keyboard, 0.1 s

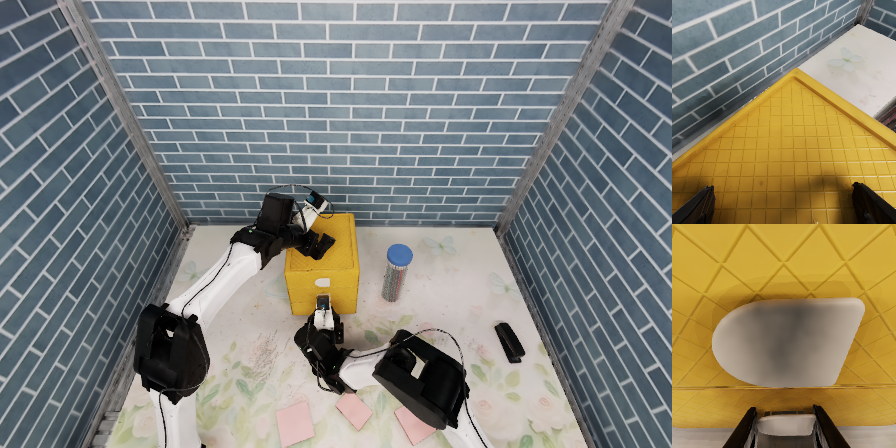R -35 839 448, -3 33 94, 100 0 3, 37. L -49 651 579, 55 58 61, 73 2 -68, 93. Camera 888, 0 73 68, 100 0 0

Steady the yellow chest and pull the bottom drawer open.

R> d1 f1 s14 x11
